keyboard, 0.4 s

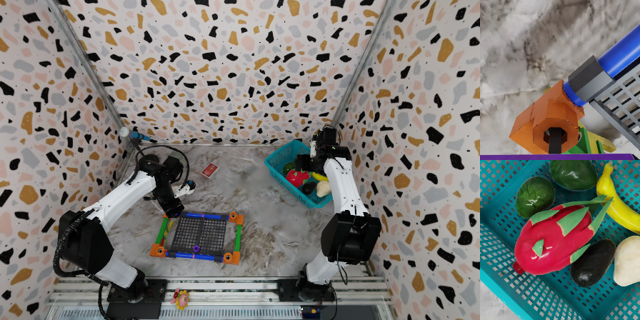R 300 663 523, 6 87 49, 99 0 -12, 99. L -265 747 378, -3 100 1, 65 3 -76, 84. Camera 889, 1 76 64, 100 -1 0

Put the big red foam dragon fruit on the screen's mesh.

L> e4 x11
